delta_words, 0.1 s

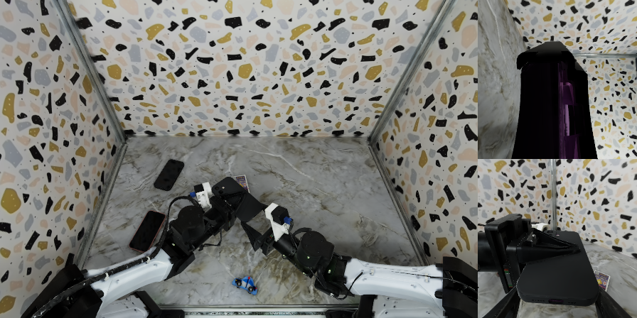R 52 650 354, -71 1 71, 71 1 71, 73. L 16 644 413, 71 2 71, 0 -100 3, 9. Camera 889, 1 76 65, 100 -1 0

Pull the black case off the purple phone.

R down 1 tipaway 0 open 13 L right 1 down 2 tipaway 1 tipleft 1 close 9
